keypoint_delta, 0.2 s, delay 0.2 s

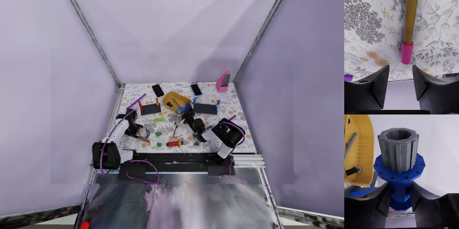R 91 789 520, -52 -2 86, 1 -100 -2, 34. L -316 885 373, 1 100 4, -33 5 -94, 46. Camera 958, -2 86 51, 100 2 0

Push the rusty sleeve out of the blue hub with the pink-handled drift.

R500500500500466500499534501 L495517494496497491497504482
